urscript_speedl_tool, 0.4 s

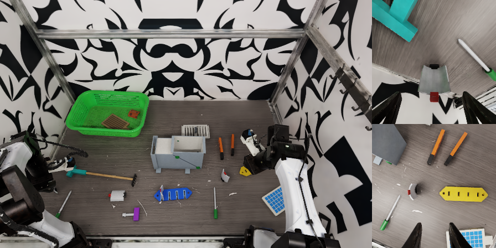R 248 709 371, -18 91 38, 90 0 43, 32. L -542 805 333, -15 99 -7, 51 1 -86, 78. Camera 884, 1 79 62, 100 -1 0

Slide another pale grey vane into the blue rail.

speedl(in_tool([0.000, 0.000, 0.000, 0.00, 0.00, 0.00]), a=5) # right
rq_move(165) # right
speedl(in_tool([0.001, 0.001, 0.025, 0.00, 0.00, 0.00]), a=5) # left
rq_move(34) # left
